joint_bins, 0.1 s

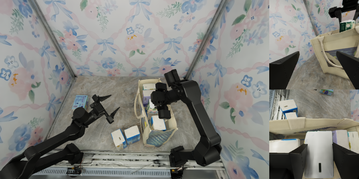R joints 20 79 99 -88 -22 -72, 227 -157 315, 22 47 -86, 96 5 27, 40. L joints -35 54 23 37 15 19, 253 75 283, 63 -77 10, -70 -62 -34, 85. Camera -126 -51 867, 63 1 -77, 3 -100 1

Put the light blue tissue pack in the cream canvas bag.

128 130 127 128 128 127 0 130 126 129 123 129 128 253
